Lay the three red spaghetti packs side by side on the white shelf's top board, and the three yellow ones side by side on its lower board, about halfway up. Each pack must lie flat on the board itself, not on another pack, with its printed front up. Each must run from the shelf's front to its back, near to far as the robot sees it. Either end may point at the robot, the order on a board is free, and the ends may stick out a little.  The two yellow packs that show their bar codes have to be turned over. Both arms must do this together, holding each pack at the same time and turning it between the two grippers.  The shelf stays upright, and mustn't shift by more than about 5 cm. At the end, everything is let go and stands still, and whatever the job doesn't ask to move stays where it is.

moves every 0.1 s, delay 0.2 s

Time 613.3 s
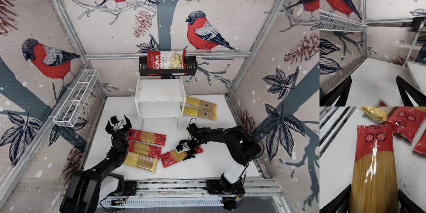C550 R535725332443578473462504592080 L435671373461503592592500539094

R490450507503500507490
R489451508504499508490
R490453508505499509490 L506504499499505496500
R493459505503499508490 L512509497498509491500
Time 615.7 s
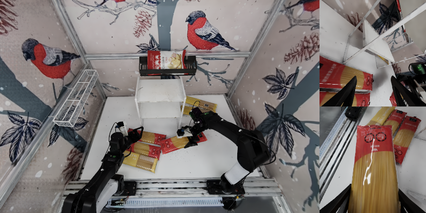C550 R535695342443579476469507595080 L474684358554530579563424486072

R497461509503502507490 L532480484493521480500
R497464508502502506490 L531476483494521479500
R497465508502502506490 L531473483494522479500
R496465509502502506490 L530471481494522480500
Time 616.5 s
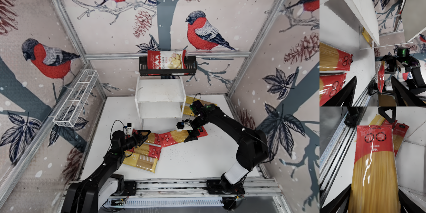C550 R534685347442578478472506596080 L489680347585520549527404493072

R495473503502500506490 L516476486499514489500
R494473504503500506490 L515477487500514490500
R493473505504500506490 L513479488500512492500
R494474503504500506490 L510482490501510494500
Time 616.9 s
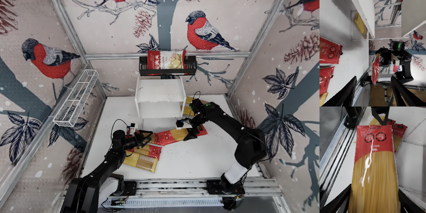C550 R533684348442578478473508596080 L493676343592513537515401498072

R494474504504500506490 L509482490501510494500
R493475503504499506490 L509482491501510494500
R493475503504499506490 L509483491501510494500
R493475502504499506490 L508484492502509495500
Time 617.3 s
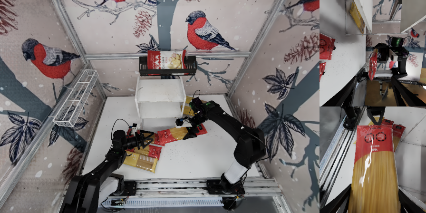C550 R533683349442578478475508596080 L494675341594510532511401500072

R494476501504499506490 L506485494503507497500
R495476501504499506490 L504487496504505498500
R495477501505498506490 L504488497504504498500
R495477501505498506490 L504489497504504498500
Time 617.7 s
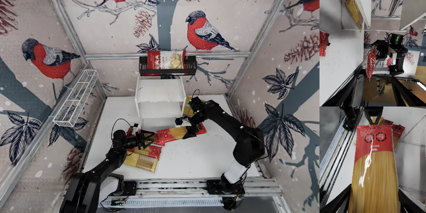C550 R532682349442578478475509596080 L495673340596508528508400502072

R495477501505498506490 L504490497504504499500
R495479501505498506490 L503491498503503499500
R496484499503498505490 L501494499502502499500
R497488497502498504490 L500498499
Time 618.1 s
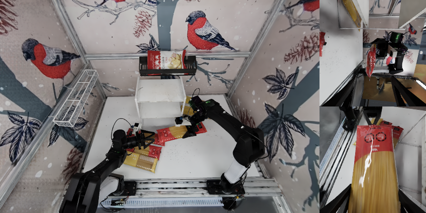C550 R532680350441578480475506597080 L496671339597506525507400499072

R498489496502499504490
R498490497502499504490
R498492498501499503490 L500502501
R498496498 L500502501
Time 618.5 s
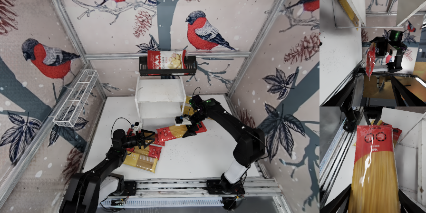C550 R532678350440578480474505596080 L496670339597505524506400498072

hold
R499502501
R500502501
R500502501
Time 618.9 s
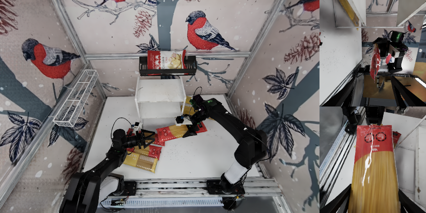C550 R531676349439576480473504596080 L496670339597505524506400498072

R500502501
R500502501
R500502501
R500502501
R500502501
R500502501
R500502501 L509502502
R500502501 L518502504
R500502501 L527502507501499500500
R500502501 L529499512502497499500
R500502501 L529493516504496498500
L528489518505495498500
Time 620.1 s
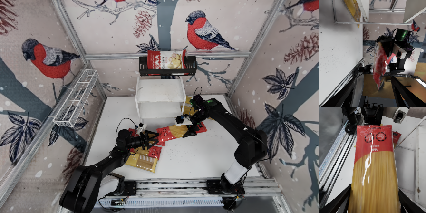C550 R531676349439576480473504596080 L504674338597508521508400502072

L523488518506495497500
L520488516505495497500
L511490513504496498500
L505489509504497498500
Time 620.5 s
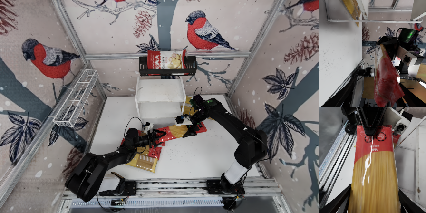C550 R531677349439576479473505596080 L514674342597508523507400501072

L501488507504497498460
L500490505504498498460
L500491504503499498460
R500497500 L500498502500499500467
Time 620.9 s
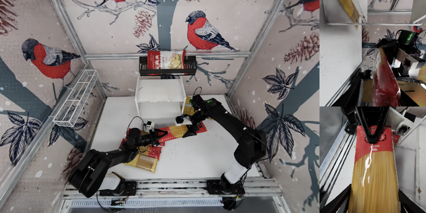C550 R531677349440577479473505596080 L514672343597505525506400497031

R500497500 L500499502500499500472
R500498500 L500498502499499500474
R500498500 L500498501500500500474
R500498500 L500498501500500500474
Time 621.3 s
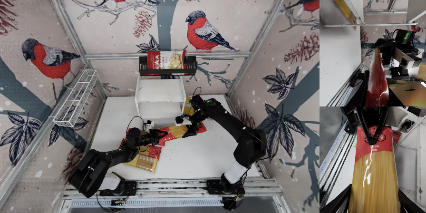C550 R531677349440577479473505596080 L514672343597505525506400497026

R500498500 L500498501
R500498500 L500498501
R500498500 L500498501
R499498500
R499498500501500501516
R499498500501500501516
R499498500501500501514
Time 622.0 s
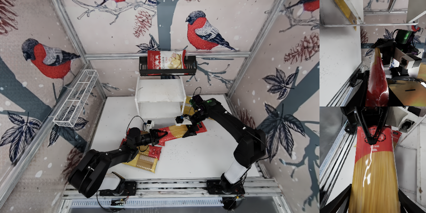C550 R531677349439577479473506596080 L515672343597505525506400497026

R503503499 L500492500504500498490
R506511498498501495500 L501482499509501495490
R506514499497501494500 L502478499512502494490
R506514499497501494500 L502478499512502494490
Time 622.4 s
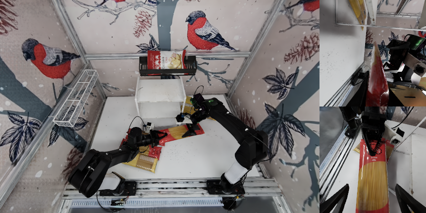C550 R529673350435573481472500596094 L514678344596513526511401508026

R506514499497501494500 L501478499511502494490
R510508500498501494500 L501480499510502495490
R514500502498501495500 L501483498509502495490
R518491504498500497500 L502486497508502496490
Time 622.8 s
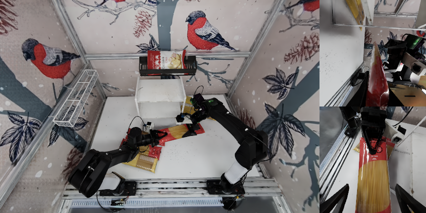C550 R530674350436574481473501596094 L514676344596510526509401505026

R521482507 L501489498506501497490
R521478494500501498500 L497487499509498498490
R518478476500502498500 L493485500513495500490
R514482470 L492485501514494500490
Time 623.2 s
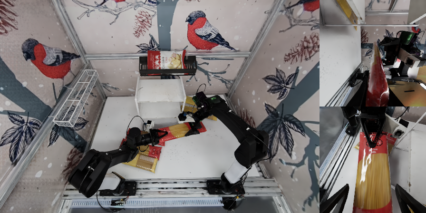C550 R535670350437576481474502596094 L514671344597505525506400496026

R514478464501503498500 L490481502514492500490
R512479461501504498500 L489481504512490500490
R513484455498505497500 L488480505511488500490
R513487455498506496500 L488471506511487498490
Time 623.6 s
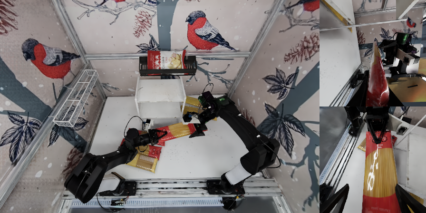C550 R538663342437576485474498597094 L513666341597500526504401484026

R513490458498507496500 L487464506510487496490
R512493461498507496500 L488461505509487495490
R509498470497507496500 L490457503508488494490
R506501478497507496500 L493455503507488494490
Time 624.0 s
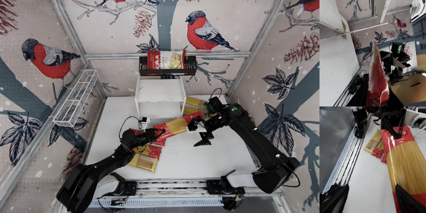C550 R542658326438577487477497597094 L509654339594490533501405469026

R503504484497507496500 L494452504506489493490
R502505491498507497500 L495461507504489494490
R499507497499507498500 L493460508503488493490
R495508502500507498500 L492458508502487493490
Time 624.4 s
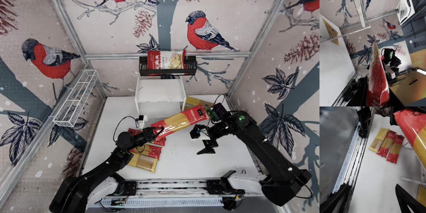C550 R543659319440579487481501598094 L508642337592481535496408461026

R492511503501507498500 L490451507502486491490
R492507505502506499500 L490456508502487492490
R487513513502508499500 L486455513501483491490
R480519521502510498500 L483456519498479491490
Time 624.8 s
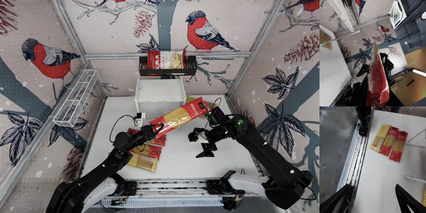C550 R542663318442581488484503599094 L508631335588473538492410457026

R477522522501509498500 L483461522496478492490
R474524528501510498500 L481465525495476492490
R472525532502510499500 L479471528494476493490
R471525532503510499500 L479476528493476493490
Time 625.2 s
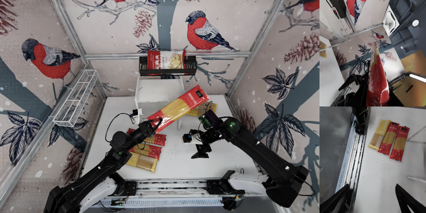C550 R536671321445583490489506599094 L505621339580468550491410456026

R470526533503510499500 L478480530492476494490
R469525534503510500500 L479483530492476495490
R470524534503510500500 L480485529492478495490
R469525533503509500500 L480487529491478496490
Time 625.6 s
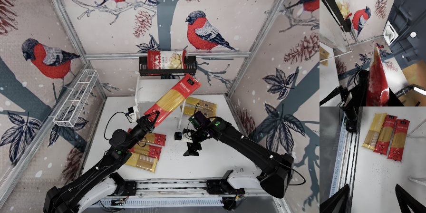C550 R529680328448585492496507600094 L501617346569468565495408461026

R469526533503509500500 L480489528491478496490
R470524531504508501500 L481489526492480496490
R469524532504509501500 L481490525492480496490
R468524532504509501500 L481491525491480496490
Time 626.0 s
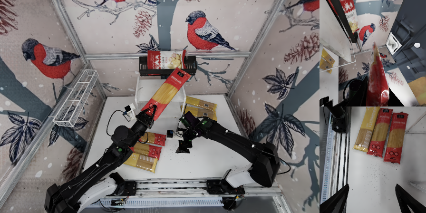C550 R521690335451587494502508600094 L498617354556473579500405468026

R470522531504508502500 L482490522492481495490
R468520533504508502500 L481491522492481495490
R465517536506508503500 L480493522491481495490
R466512534506508504500 L481493521492482495490
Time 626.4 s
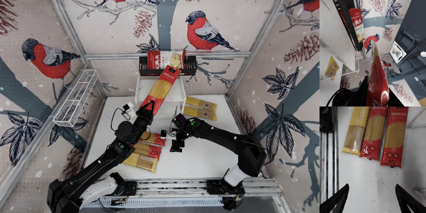C550 R515701341454589495508509599094 L494618362542479588504403476026

R465514534506508504500 L481495521492481496490
R465515534505508504500 L481497521491480496490
R467513532505507504500 L482497518492482496490
R469511530505506504500 L483497516492483496490
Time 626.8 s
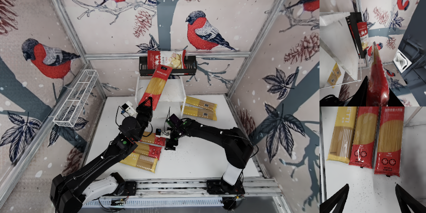C550 R507709348454589499513508599094 L491619369527486595506401484026

R472508527505506503500 L484498513493485497490
R473505527505505504500 L485498512494486497490
R475504524505505504500 L486498510494487498490
R480502520504504503500 L488498508495489498490
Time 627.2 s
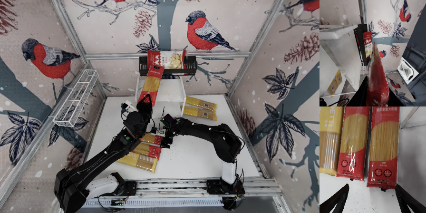C550 R501713352454589501516508598094 L488620373517491598506401489026

R482501518504504503500 L489497507496490498490
R483499516504503503500 L490497505496491498490
R484499515504503503500 L490497505496492499490
R484500515504503503500 L490497505496492499490
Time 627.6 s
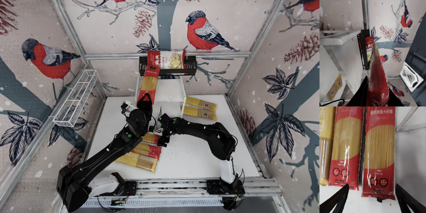C550 R498715355454589502518507598094 L486621376509493599506400493026

R483500515504503503500 L491498505496492499490
R483500515504503503500 L491499505496492499490
R485499514504503503500 L492499504497493500490
R488497513503502503500 L492498502497495500490
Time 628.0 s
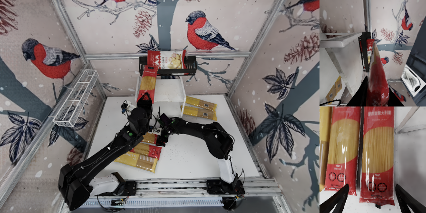C550 R496717356454589503519507598094 L485621377505495600505400495026

R490496512503502503500 L493497501498496500490
R490496511503502503500 L493496500498496499490
R492497510503502503500 L494495500498496499490
R492497509503502503500 L494495500498496499490
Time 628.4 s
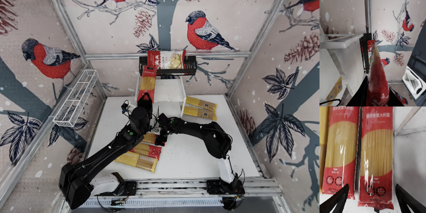C550 R495717357454589503519506598094 L485622378504496600505400496026

R493497508503502502500 L494496500499497500490
R494497507502502502500 L496499500
R496498505 L498503500
R498499502 L499503500
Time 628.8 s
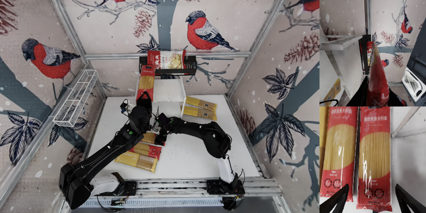C550 R493716359452588506521505598094 L484620378502497600505400496026

hold
hold
hold
hold
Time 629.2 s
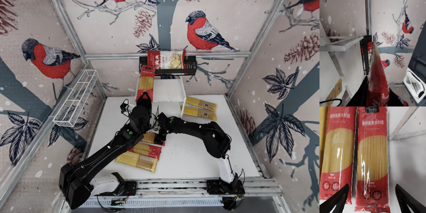C550 R493716360452587506521504598094 L484621378501498600505400497026

R492502503 L497503504500499500490
R484504507 L494506508
R477506508 L494512508500498500490
R477508505 L497518507
R481512501 L503525504499500499490
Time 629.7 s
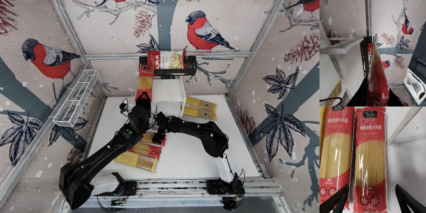C550 R486717363450586508521503598094 L481621379498498600506400498026

R484515500498499497500 L504531503
R487517499498500497500 L504532502498501500490
R488518500498500497500 L503529501498501499490
R493513499 L502518501
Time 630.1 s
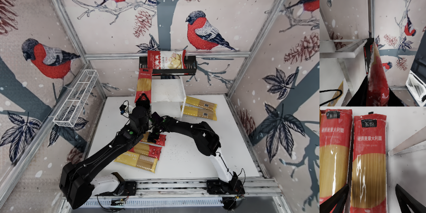C550 R479721365451587507520503598094 L481629380498501600507400501026

R494510499 L502514500
R494510500 L502513500
R496509501 L502513500
R496511501 L502515501500501499490
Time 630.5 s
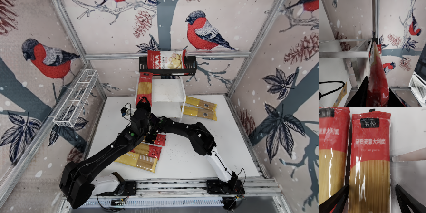C550 R476723364451587506520504598094 L481632380498501600506400501026

R498511501 L502514501
R496509501 L502514501
R498506501 L502513501
R498507501 L502511501
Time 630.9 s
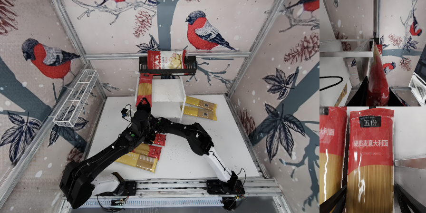C550 R474726365451587506520504598094 L481634380498502600506400502026

R498509501 L502509500
R496511501 L502507500
R498512500 L502507500
R501511499 L502504500499501500540
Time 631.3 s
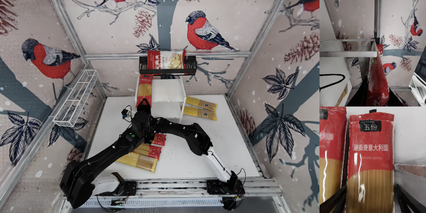C550 R472726365451587507520504598094 L481636380498501600505400501026

R503512499 L502503500499501500540
R504512499 L502505500498500501538
R504512498 L502516501493500505509
R505512498 L502521502491500507500
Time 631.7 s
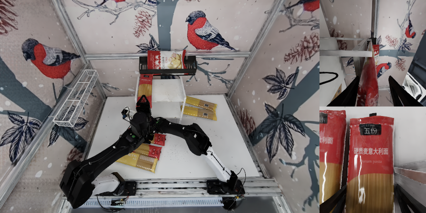C550 R471726366450586507520504598094 L481631379498494600499400494067

R505511498 L501522502491500507500
R505511498 L502522502491500508500
R504511498 L502522502491500507500
R504511498 L502520501492500507500
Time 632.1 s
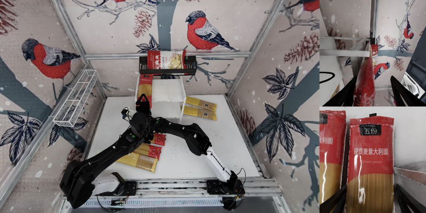C550 R471726366450586507520504598094 L481631379498495600499400495070

R504510498 L501517501493500506500
R504510497 L501513501495500504500
R504510497 L500509501497500503500
R504510497 L501505501
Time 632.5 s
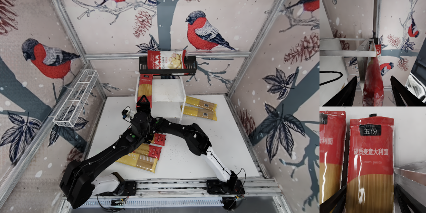C550 R471726366450586507520504598094 L481635380498500600504400500070

R504510497 L501502501
R504510497
R504510497
R504510498
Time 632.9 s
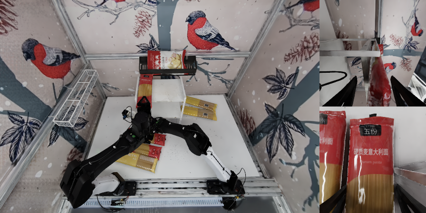C550 R471726366450586507520504598094 L481637380498502600505400502070

R504510497
R504510497
R505510497
R505510497
R505510497
R505510497
R504510496499500498460 L499499495
R504510495499500498460 L498499491501500501500
R505510495499500497460 L497499487501500502500
R506510495499500497460 L496499484502501502500
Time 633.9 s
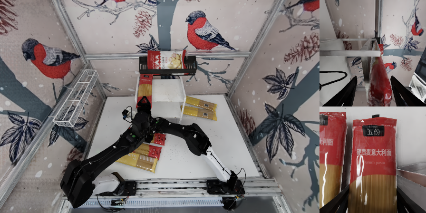C550 R471726366450586507520504598079 L481637380499502600505400502070

R506510495499500497460 L495500482502500503500
R506510495499500497460 L494502483501499503500
R506495497500500500490 L494501485
R506480499502500503490 L493501487501499502500
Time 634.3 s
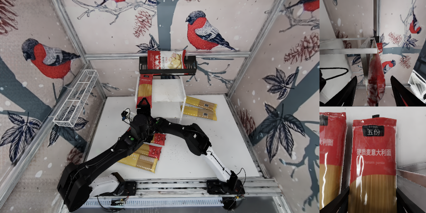C550 R471726366450586507520504598079 L482635375501500600508400500070

R506474500503499504490 L493503490
R508460501504499506490 L494505492
R511446501505499508490 L496505495
R510443501505499508490 L496505496
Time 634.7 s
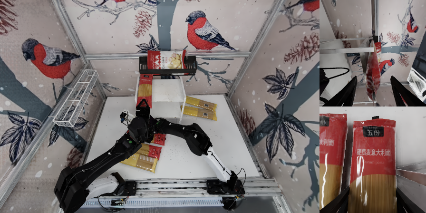C550 R471725366448585508520503598079 L481635373502499600509400498070

R516441502506498508490 L496505496
R519438504507498509490 L496505496
R521427498507497510490 L493504482502500505500
R510428502508498511490 L494502484503500505500
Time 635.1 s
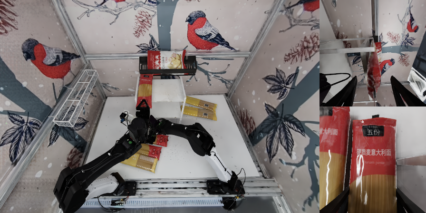C550 R479725362451587506520504598079 L481636372502499600510401499070

R498428505509497512490 L495499488503500504500
R487429509510497514490 L498495498
R485430510510497515490 L500498501
R485430510510497515490
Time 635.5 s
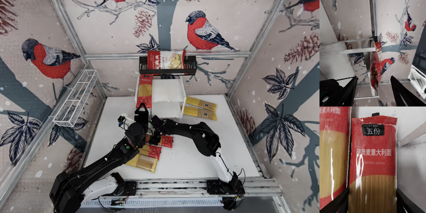C550 R484725360454589505521505598079 L479636368502497600514401497070

R485430510510497515490
R485431511510497515490
R492424503510497515490 L498501486502502505500
R497429498508497514490 L497501479503503507500
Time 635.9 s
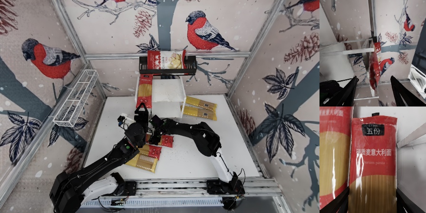C550 R484719361451587507519503598079 L479636368502496600515401496070

R506435488506497511490 L494501473506504511500
R514447481504496508490 L491496475508504512500
R518460478502496505490 L492497479508504513500
R521466477501495503490 L495497480509505517500
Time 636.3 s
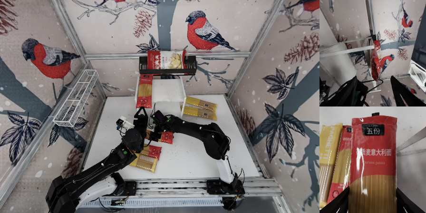C550 R485703359444582511517499599079 L478637360506493600523403491070

R521467478501495503490 L499496480511507520500
R520468481502495503490 L502498482513508522500
R519470484502495503490 L504497483514508523500
R518473488501496503490 L506496486515508524500
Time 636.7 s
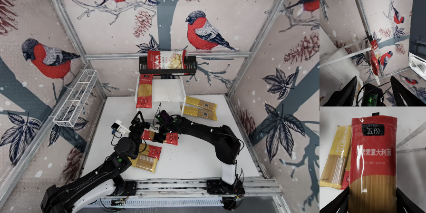C550 R492696352444582508512498599079 L475638353512484598540410480070

R518477490501496503490 L508495488515508524500
R518481491500496502490 L508496490516508524500
R517483490500496502490 L509496490516508524500
R515484491500496502490 L510496490517508524500
